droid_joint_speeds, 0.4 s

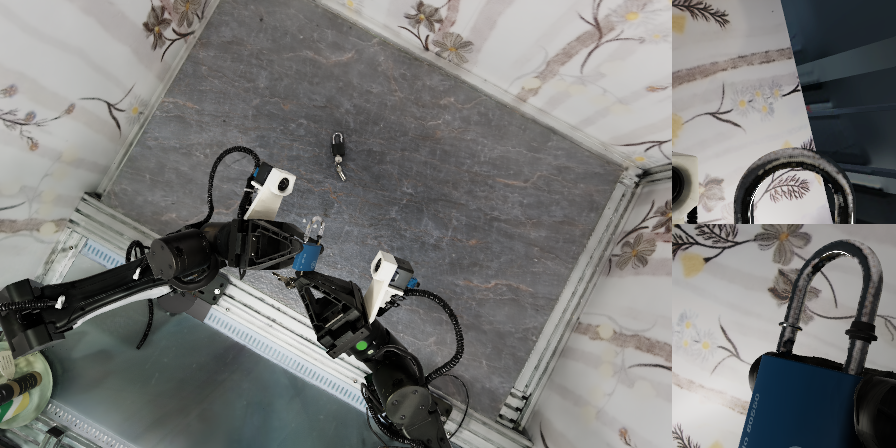R joints 56 66 47 43 -15 82, 174 39 433, 27 89 38, 34 28 -90, 17. L joints -37 62 33 68 21 -108, 211 59 439, 34 -74 58, -24 53 81, 37. Camera 234 31 920, 5 2 -100, 48 -87 1

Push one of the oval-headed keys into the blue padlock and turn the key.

[0.03, -0.04, 0.55, -1.17, 0.06, -0.48, 1.00, -0.01, 0.09, -0.02, 0.19, -0.03, -0.04, 0.74]
